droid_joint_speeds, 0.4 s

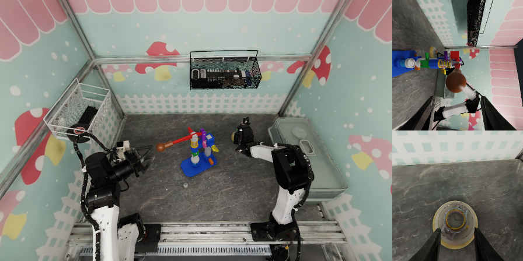R joints 15 111 62 10 22 14, 500 -236 79, 80 -17 -57, -17 -98 6, 43. L joints 17 38 43 -24 64 -70, 229 221 315, 67 -73 -12, 5 -12 99, 59. Camera -115 47 883, 63 -1 -78, -1 -100 0

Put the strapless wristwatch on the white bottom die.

[0.24, 0.29, 0.19, -0.05, 0.75, 0.51, 0.53, 0.00, 0.00, 0.00, 0.00, 0.00, 0.00, 0.36]
